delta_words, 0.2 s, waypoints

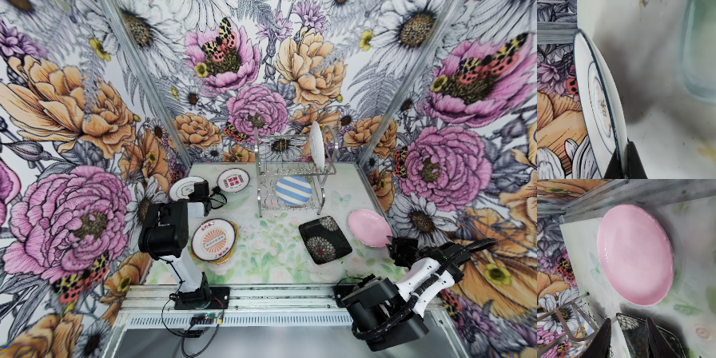R 487 664 237, 5 71 70, -7 70 -71, 31. L -383 737 497, -56 57 60, 36 82 -45, 5. Camera 796, 0 76 65, 100 0 0

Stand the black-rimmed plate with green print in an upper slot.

R right 0 tipaway 0 L up 31 away 7 tipaway 4 ccw 1 tipleft 2 close 5
